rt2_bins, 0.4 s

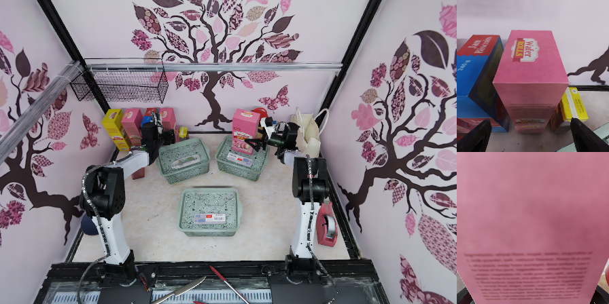R 537 -171 213, 36 93 0, 93 -36 0, 91. L 587 249 184, 92 0 -39, 0 -100 0, 84. Camera -128 -59 891, 64 -1 -77, -1 -100 0

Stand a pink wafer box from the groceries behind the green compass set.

0 123 105 129 128 122 96 1 146 127 118 128 128 128 22
